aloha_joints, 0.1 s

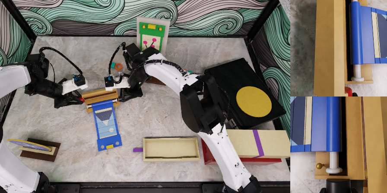R joints 36 147 127 -63 -34 -64, 365 78 32, -24 51 -82, 96 25 -13, 24. L joints 8 109 68 -49 35 82, 342 250 56, 9 -57 -81, -97 -25 7, 24. Camera 11 -5 708, 47 -1 -88, 0 -100 1
[0.131, 1.905, 1.196, -0.854, 0.606, 1.423, 0.25, 0.632, 2.572, 2.223, -1.093, -0.599, -1.109, 0.25]

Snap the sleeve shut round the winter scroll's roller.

[0.107, 1.729, 0.977, -0.547, 0.547, 1.398, 0.00, 0.635, 2.536, 2.158, -1.061, -0.592, -1.100, 0.00]
